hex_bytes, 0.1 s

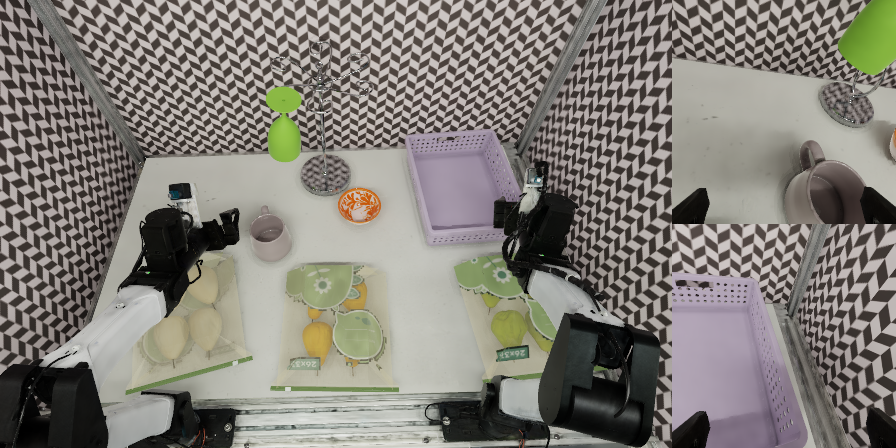R 404 678 501, 30 36 88, 94 -26 -21, 94. L -278 682 475, 15 42 89, 97 -24 -5, 94. Camera 861, -2 83 55, 100 2 0

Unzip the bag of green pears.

7088837928706707A80007447F679D8AA6767C0000
